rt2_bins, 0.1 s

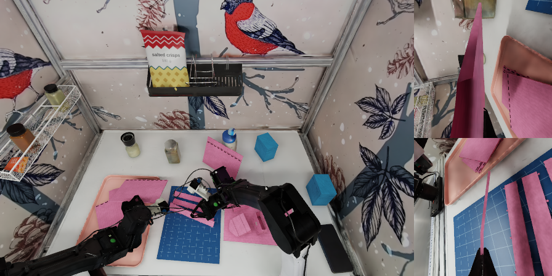R 244 15 67, -25 79 -56, 73 -23 -65, 2. L 272 228 133, 90 25 -36, -35 -8 -93, 3. Camera -86 -64 875, 67 4 -74, 4 -100 -2

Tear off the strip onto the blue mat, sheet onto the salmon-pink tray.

0 128 128 121 127 125 131 255 125 136 124 131 130 141 255
